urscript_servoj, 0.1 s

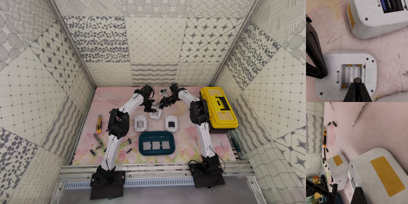R joints 12 145 120 -52 -55 1, 482 -58 64, -5 83 -56, 27 -53 -81, 0. L joints -30 137 122 -61 23 80, 421 -14 86, 1 -47 -88, -91 35 -20, 9. Camera -110 63 902, 60 -7 -80, -9 -100 2
servoj([0.2073, 2.5286, 2.1012, -0.9128, -0.9561, 0.0243]) # right
rq_move(255) # right
servoj([-0.5266, 2.3860, 2.1375, -1.0579, 0.4021, 1.4041]) # left
rq_move(230) # left

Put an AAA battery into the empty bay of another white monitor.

servoj([0.2064, 2.5358, 2.0953, -0.9124, -0.9306, 0.0289]) # right
servoj([-0.5304, 2.4323, 2.1509, -1.0524, 0.4278, 1.4020]) # left
rq_move(255) # left
